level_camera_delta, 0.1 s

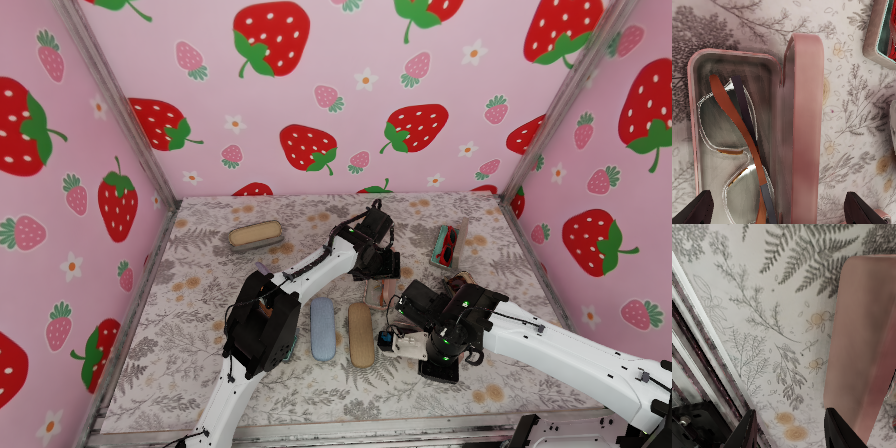R 207 693 211, 1 100 -1, 23 1 97, 41. L 139 731 456, 45 87 22, 89 -42 -17, 79. Camera 805, 1 76 65, 100 -2 0

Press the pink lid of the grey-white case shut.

R500500500500500500499 L486515525509497499510
